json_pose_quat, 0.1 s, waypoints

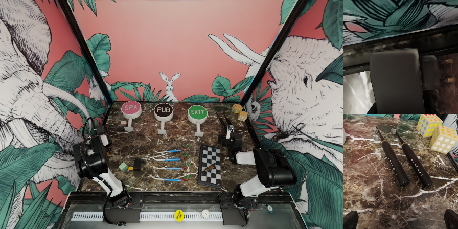R 376 -336 70, 85 -22 -47, -16 -97 18, 97. L 280 515 20, 9 50 -86, 98 -19 -1, 47. Camera -118 60 892, 64 -1 -77, 0 -100 1
{"right": {"position": [0.376, -0.336, 0.070], "rotation": [0.117, 0.858, -0.023, 0.499], "gripper": 0.097}, "left": {"position": [0.280, 0.515, 0.020], "rotation": [0.172, -0.746, -0.611, -0.200], "gripper": 0.047}}

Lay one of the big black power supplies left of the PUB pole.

{"left": {"position": [0.280, 0.517, 0.019], "rotation": [0.173, -0.745, -0.611, -0.205], "gripper": 0.000}}
